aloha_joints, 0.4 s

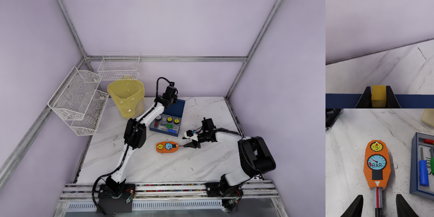R joints 12 90 43 -21 -56 -68, 258 -100 90, 2 85 -53, 100 1 6, 45. L joints -33 139 130 -26 -15 -9, 582 -25 181, 80 -22 -55, -27 -96 -1, 16. Camera -128 64 901, 64 -2 -77, -2 -100 2
[-0.576, 2.431, 2.274, -0.451, -0.267, -0.164, 0.17, 0.214, 1.578, 0.749, -0.368, -0.976, -1.189, 0.48]

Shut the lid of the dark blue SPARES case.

[-0.590, 2.300, 2.101, -0.436, -0.276, -0.175, 0.14, 0.214, 1.578, 0.749, -0.368, -0.976, -1.189, 0.48]
